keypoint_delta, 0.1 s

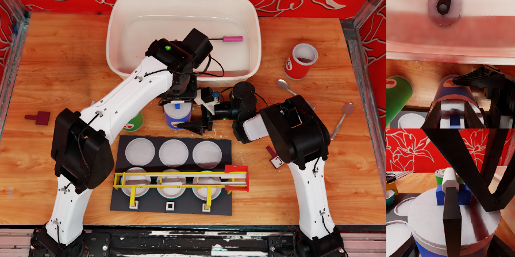R -10 813 379, -100 4 -4, -4 1 100, 76. L -23 750 406, -3 97 24, 100 2 3, 25. Camera 860, 3 93 37, 100 -3 0

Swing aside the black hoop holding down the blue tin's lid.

R500500500499500540502499459 L501493479500499502509501503
